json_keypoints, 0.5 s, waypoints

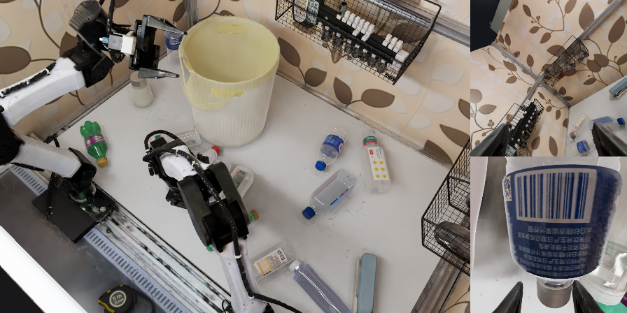R 165 26 35, 18 -18 -97, 32 -92 23, 46. L 249 123 460, 24 -96 13, -63 -25 -74, 80. Camera -203 -398 1065, 45 36 -82, 63 -77 0
{"right": {"points": [143.0, 47.5, 151.3, 154.1, 56.3, 27.7, 175.1, -4.2, 42.8]}, "left": {"points": [220.2, 238.9, 445.0, 217.4, 110.7, 423.2, 280.1, 135.9, 497.2]}}

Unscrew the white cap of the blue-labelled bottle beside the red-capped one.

{"right": {"points": [150.2, 46.6, 147.5, 162.8, 58.4, 24.3, 183.8, -2.4, 38.2]}, "left": {"points": [220.5, 238.5, 444.1, 217.5, 110.1, 422.5, 281.3, 136.1, 496.8]}}
